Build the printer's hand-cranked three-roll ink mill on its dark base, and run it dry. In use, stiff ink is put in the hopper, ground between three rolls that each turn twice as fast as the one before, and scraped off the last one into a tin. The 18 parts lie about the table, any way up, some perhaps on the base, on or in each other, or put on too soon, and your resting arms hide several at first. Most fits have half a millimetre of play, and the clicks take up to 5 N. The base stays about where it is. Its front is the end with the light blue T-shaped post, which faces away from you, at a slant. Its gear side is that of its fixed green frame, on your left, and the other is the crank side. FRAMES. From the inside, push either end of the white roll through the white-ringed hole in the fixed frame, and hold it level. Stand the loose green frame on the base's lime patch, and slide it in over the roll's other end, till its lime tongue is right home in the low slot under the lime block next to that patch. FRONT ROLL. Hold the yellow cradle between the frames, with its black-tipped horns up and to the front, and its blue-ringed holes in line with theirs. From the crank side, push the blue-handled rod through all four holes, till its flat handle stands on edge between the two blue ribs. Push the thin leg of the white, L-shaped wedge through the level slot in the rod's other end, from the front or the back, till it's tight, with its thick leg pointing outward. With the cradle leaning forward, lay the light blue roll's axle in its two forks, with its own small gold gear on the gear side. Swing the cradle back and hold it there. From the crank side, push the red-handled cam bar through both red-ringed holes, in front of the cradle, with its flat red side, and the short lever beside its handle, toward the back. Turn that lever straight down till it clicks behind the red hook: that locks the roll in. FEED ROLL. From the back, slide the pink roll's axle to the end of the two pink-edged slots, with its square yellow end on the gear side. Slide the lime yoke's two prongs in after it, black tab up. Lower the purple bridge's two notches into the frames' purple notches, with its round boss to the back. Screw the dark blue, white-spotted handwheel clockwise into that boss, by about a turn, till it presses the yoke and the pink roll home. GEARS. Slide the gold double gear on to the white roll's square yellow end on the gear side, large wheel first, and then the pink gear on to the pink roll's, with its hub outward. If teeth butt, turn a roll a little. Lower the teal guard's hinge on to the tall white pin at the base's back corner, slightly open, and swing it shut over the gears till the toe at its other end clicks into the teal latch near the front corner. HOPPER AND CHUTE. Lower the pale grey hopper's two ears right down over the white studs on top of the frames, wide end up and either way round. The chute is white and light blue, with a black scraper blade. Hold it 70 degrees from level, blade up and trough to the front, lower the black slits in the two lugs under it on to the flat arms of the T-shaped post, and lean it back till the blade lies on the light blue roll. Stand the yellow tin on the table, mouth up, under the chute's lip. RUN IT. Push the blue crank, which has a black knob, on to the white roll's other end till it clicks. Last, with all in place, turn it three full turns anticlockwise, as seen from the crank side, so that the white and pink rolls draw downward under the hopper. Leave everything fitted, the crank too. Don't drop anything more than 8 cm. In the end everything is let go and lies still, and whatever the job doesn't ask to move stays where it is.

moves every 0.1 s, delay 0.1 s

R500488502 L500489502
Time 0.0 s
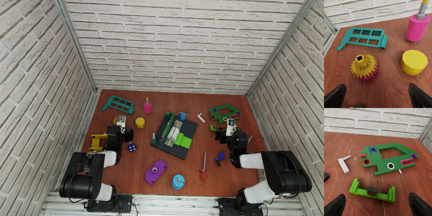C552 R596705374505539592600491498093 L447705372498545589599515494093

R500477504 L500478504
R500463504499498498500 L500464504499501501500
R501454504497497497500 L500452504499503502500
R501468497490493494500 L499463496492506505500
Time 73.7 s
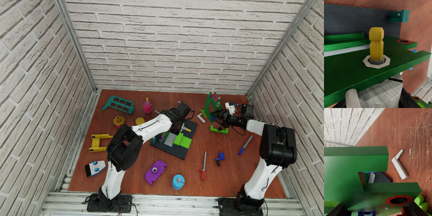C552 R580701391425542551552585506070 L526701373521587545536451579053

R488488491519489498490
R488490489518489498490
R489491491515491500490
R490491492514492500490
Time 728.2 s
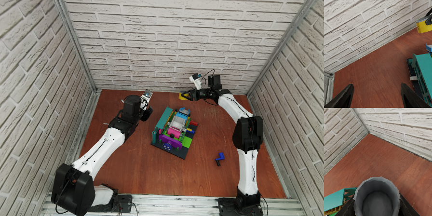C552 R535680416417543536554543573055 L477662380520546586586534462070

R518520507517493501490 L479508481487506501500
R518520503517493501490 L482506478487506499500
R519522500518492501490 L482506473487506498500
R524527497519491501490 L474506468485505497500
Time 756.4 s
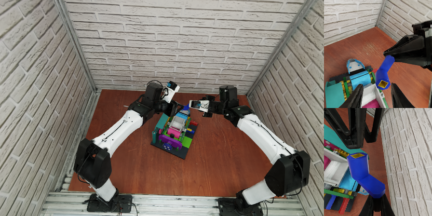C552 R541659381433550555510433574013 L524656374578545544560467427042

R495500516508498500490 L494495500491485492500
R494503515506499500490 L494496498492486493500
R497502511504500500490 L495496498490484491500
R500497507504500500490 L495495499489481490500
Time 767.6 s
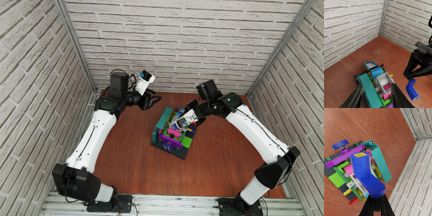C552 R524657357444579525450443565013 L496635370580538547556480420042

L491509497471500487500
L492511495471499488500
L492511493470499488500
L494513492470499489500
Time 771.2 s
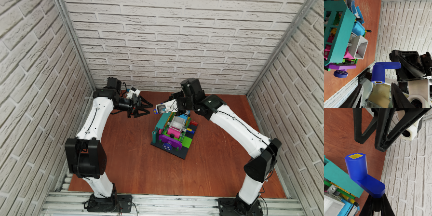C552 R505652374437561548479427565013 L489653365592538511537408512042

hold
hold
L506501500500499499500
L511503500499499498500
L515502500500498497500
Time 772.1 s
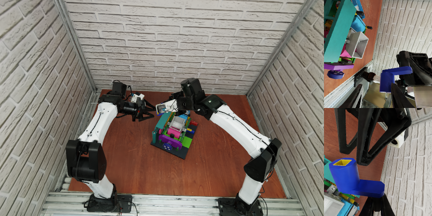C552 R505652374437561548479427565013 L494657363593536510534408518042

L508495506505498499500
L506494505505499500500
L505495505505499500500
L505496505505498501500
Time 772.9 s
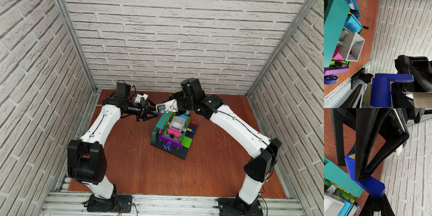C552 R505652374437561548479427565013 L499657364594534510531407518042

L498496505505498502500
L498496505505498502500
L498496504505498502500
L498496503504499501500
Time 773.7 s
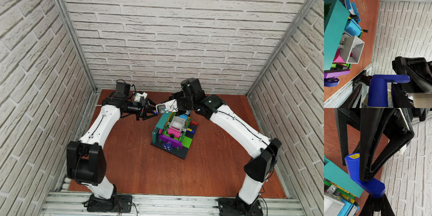C552 R505652374437561548479427565013 L498657365593535513533407516036

L500498500501500500483
L500499500500500500489
L500499500500500500489
L500499500500500500489
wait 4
R500500500500500500516
R500500500500500500516
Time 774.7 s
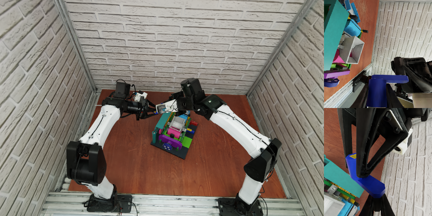C552 R505652373437561548478427565014 L498656365593535513533407515024

R500500500500500500513
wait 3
R508494495
R515487489
R522481484
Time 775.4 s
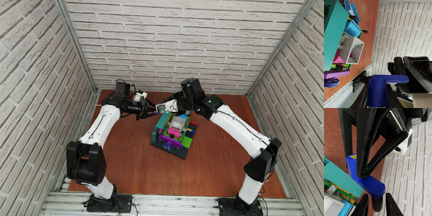C552 R505651373437561548478427565027 L498656365593535513533407515024

R528475479
R530480480497501501500 L502500501505502500490
R531490485492503502500 L505500502510505500490
R530505490485506503500 L507499503517507500490
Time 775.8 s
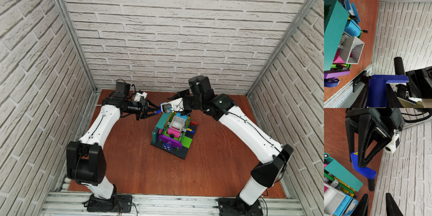C552 R509643369435558549480425562027 L498656365593535513533407515024

R528515493479509505500 L510499504522509500490
R527518492475511507514 L512499505526511500490
R526516491474511508514 L512500506527511500490
R525511490474512510508 L512502507527512500490
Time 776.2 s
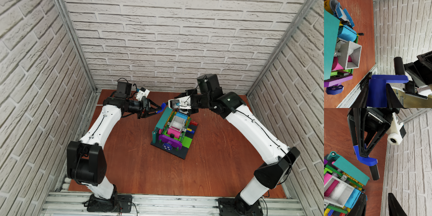C552 R518643369435561546490434574037 L500655365593534513535406494024

R525509489475512510500 L513503507527512500490
R524508488474512511500 L513504507527512500490
R523508487474512510500 L514504507527512500490
R522508487474512510500 L513503507527512499490
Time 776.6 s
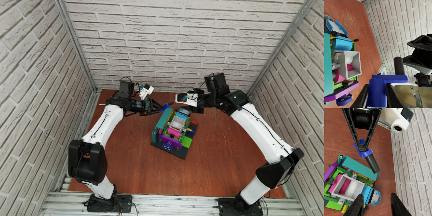C552 R524644369433563541505450586041 L503654366594532511534412467024

R522509486474512510500 L514503507527512499490
R522507486474512511500 L514503507528512499490
R522506485474512511500 L514503507528512499490
R520505485473512511500 L514503506528512498490
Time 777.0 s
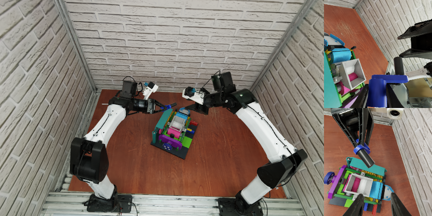C552 R530645369431563536520469593041 L506654367595530510530423444024

R519506484473512511500 L514503506528512498490
R518506484473512511500 L514504505528511498490
R518505484473512511500 L514504505528511498490
R518503483473512511500 L514504505528511498490
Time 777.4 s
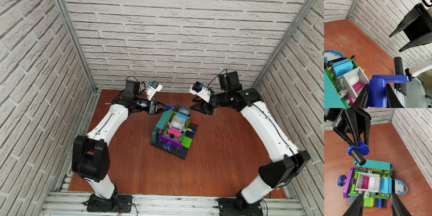C552 R536645368429563531533492594041 L510653368596527508523441423024

R517503483473512512500 L514506505527511498490
R516502483474512512500 L514507505527511498490
R515502483474512512500 L514506504527511498490
R510502485480509509500 L514505503528511498490
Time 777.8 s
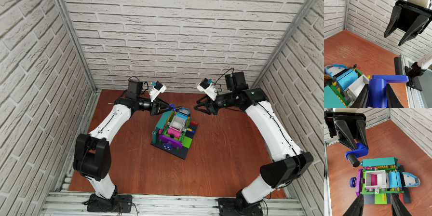C552 R541645366425561527544515589041 L513653368597525506515462409024

R506503486485505505500 L514504503528511498490
R503503487490503503500 L515504503528511497490
R503503489492501502500 L515504504528511497490
R507503489488504504500 L515505503527510497490
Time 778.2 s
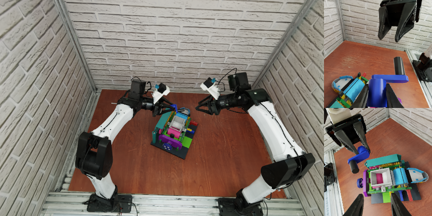C552 R542645365423559525548526584041 L516652368597523503506487401024

R510503488482508507500 L514505503527510497490
R509503490485507506500 L514505502527510497490
R506502491489505504500 L514506502527510497490
R503502492487505505500 L515507502527510496490
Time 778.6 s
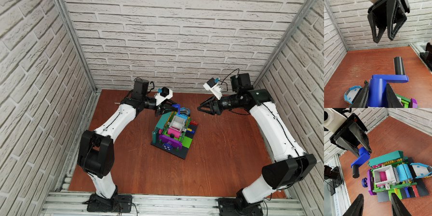C552 R544645364422558523551537578041 L520652368598520500498513401024

R504503492483508508500 L515507501527510496490
R504504493485507507500 L515507501527509496490
R503504494489505504500 L515507501527509496490
R501500496495502502500 L514507501527509496490
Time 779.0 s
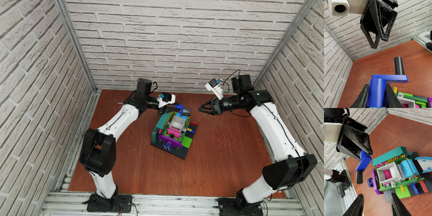C552 R545646363420556521553549570041 L524651368598518498491539408024

R501499496497501502500 L515509500527509496490
R501499496 L515509500526509496490
R502499497 L516508500527509496490
R502500497 L516508500526509496490
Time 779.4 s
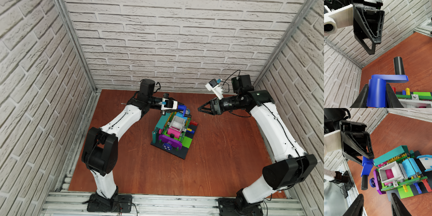C552 R544646363419556521553551568041 L527651367599516495486562423024

R502501498 L517508500526508495490
R497504499 L516509499520507496490
R494506500 L515510500514505497490
R492507502499501500500 L512512501508504498490
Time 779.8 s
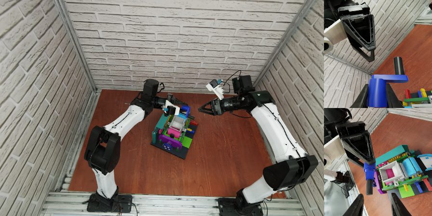C552 R545646362419555520553553567041 L531650366599513491484579441024

R491506503 L511512502505502499490
R490504504500501500500 L510512503503502500490
R490503504 L511513502503502500490
R492503505 L511513504
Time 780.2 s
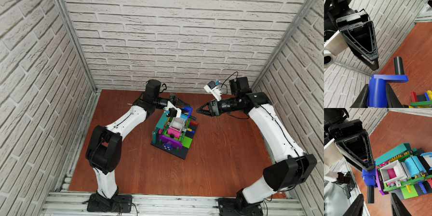C552 R543648362419555519553555565041 L534650365599512490484583447024

R494504505 L508514504
R497504505 L506513505
R498503505 L505513506
R499503504 L504513506
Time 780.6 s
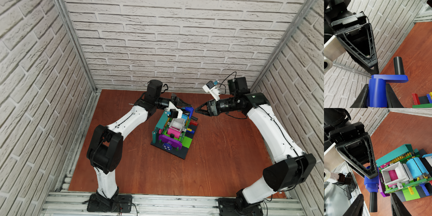C552 R541648362418554519552556565041 L535650364599512488484584449024

R499503504 L504513506
R499503504 L504512505
R499503503 L503507503
R500503503 L501503501
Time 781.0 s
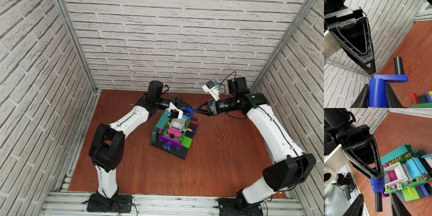C552 R541648363419554520553555565041 L536653366599513489483584448024

R500502502
R500502501
hold
hold
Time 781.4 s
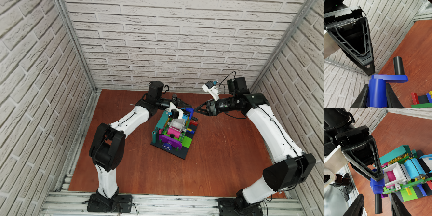C552 R541649363419555521554554565041 L536653366599513489483584448024

hold
R494504502500499501500
R489507504
R486508505500498501500
R489507506
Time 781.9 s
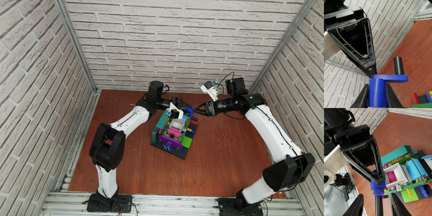C552 R539650363419555520553554566041 L536653366599513489483584448024

R491508508
R492509508
R492510507
R493510506
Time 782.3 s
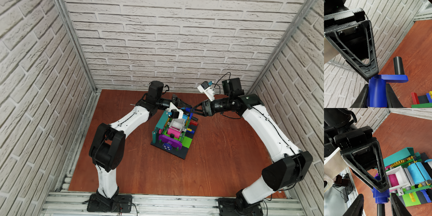C552 R536650364418554520551553567041 L536653366599513489483584448024

R494510506
R493510506
R495509506
R497508505
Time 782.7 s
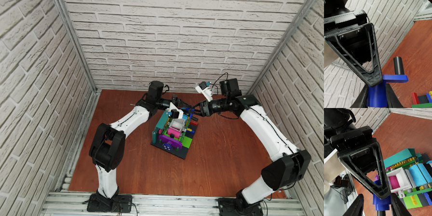C552 R534651364418554520551553567041 L536653366599513489483584448024

R499507505
R499507504
R499507504
R499507504
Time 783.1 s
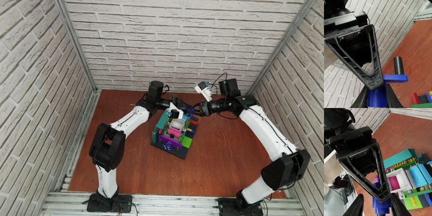C552 R534652365418554520552553567041 L536653366599513489483584448024

R499506503
R500503502
hold
hold
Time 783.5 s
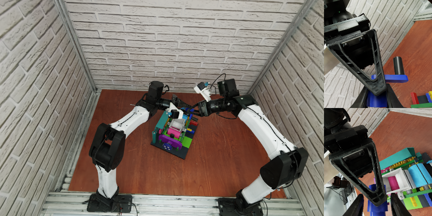C552 R534653365419555520552554566041 L536653366599513489483584448024

R500499500501499501470
R500499500501499501470
R500500500500499501484
R500499500500499501490
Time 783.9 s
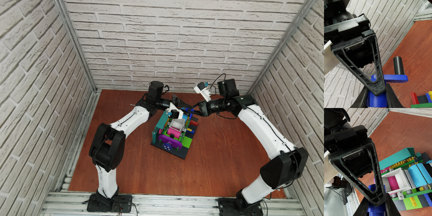C552 R534654366419555520552554566023 L536653366599513489483584448024

R500499500500499501490
R499499499500499501490
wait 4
L500499500500500500516
L500499500500500500516
L489498501500500500512
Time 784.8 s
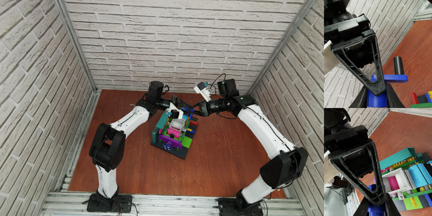C552 R533653365418554519551554566023 L536653366599513489483584448032

L478496502
L470495501
L463492501
R508514503501499499490 L463488499500499500500
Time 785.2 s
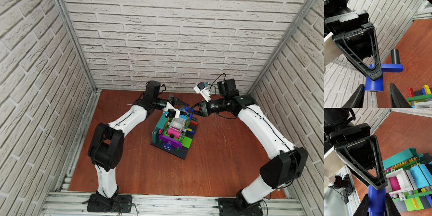C552 R533653365418554518551555567023 L533655367599514490483583446038

R514527504500498499490 L466487496498497501500
R519538503500496499490 L472488496495495502500
R521540503500496500490 L476490496493493503500
R520538502502494502490 L479493498491492503500
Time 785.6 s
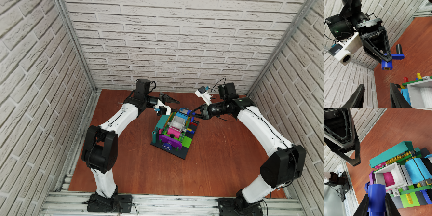C552 R536661366418555517551555566023 L522653370599515495484581443038

R513525501503495502490 L484495498492493503500
R513523499503495503490 L484496500491491503500
R514524496504494504490 L482496501490490504500
R518531493503494505490 L479495502489488504500
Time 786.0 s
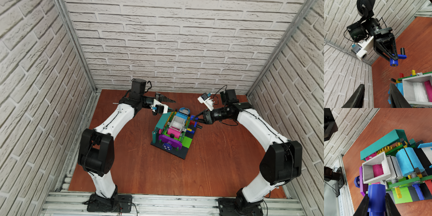C552 R543673366417554513548556568023 L516652370598518501486575436038

R515525495502496504490 L483494502492490503500
R514525493502496505490 L483495501491490503500
R513525491503496506490 L483497500490489504500
R517531487503495507490 L479498501489487504500
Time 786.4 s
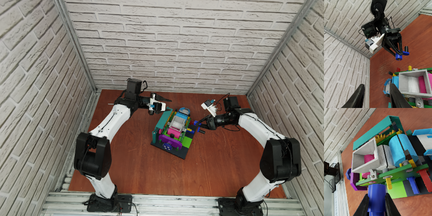C552 R549683364415551512544557570023 L512652371597522508490569429038

R514524491502497505490 L482497500491490503500
R510524490503497506490 L480497500490488503500
R507525488504497507490 L478499500489486503500
R506525488503497507490 L479499499489487503500
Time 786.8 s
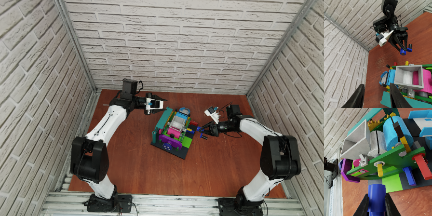C552 R554693361413548511540558571023 L506653371595527516496562422038

R498519495502498506490 L475498498488485503500
R488510504503499504490 L472499498486483504500
R482502507503499504490 L467502497484480504500
R480499508 L466502495483479504500
